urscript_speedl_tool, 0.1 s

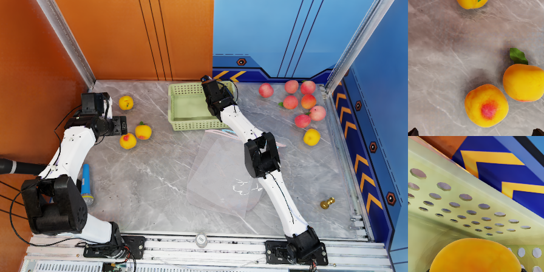R 71 875 735, 19 58 79, 79 -57 23, 58. L -344 778 506, -5 84 54, 100 0 9, 82. Camera 933, -1 86 51, 100 1 0

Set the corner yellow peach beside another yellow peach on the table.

speedl(in_tool([0.080, 0.075, -0.065, -0.09, 0.09, 0.10]), a=5) # right
rq_move(109) # right
speedl(in_tool([0.000, 0.000, 0.000, 0.00, 0.00, 0.00]), a=5) # left
rq_move(29) # left
